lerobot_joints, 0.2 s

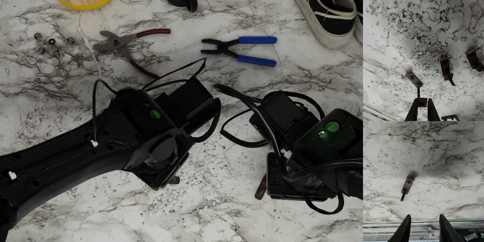R joints 40 80 54 -63 -1 43, 169 -162 79, 0 0 -100, -5 -100 0, 37. L joints -50 101 70 -55 1 -102, 210 48 64, 5 -7 -100, 78 -62 8, 12. Camera -1 9 858, 35 2 -94, 1 -100 -1
{"right_j1.pos": 39.6, "right_j2.pos": 80.0, "right_j3.pos": 53.6, "right_j4.pos": -63.1, "right_j5.pos": -0.5, "right_j6.pos": 42.7, "right_grip.pos": 41, "left_j1.pos": -50.2, "left_j2.pos": 100.8, "left_j3.pos": 70.4, "left_j4.pos": -55.0, "left_j5.pos": 0.9, "left_j6.pos": -102.1, "left_grip.pos": 13}

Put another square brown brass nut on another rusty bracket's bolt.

{"right_j1.pos": 39.6, "right_j2.pos": 80.0, "right_j3.pos": 53.6, "right_j4.pos": -63.1, "right_j5.pos": -0.5, "right_j6.pos": 42.7, "right_grip.pos": 42, "left_j1.pos": -50.2, "left_j2.pos": 100.8, "left_j3.pos": 70.3, "left_j4.pos": -55.0, "left_j5.pos": 1.0, "left_j6.pos": -101.9, "left_grip.pos": 0}
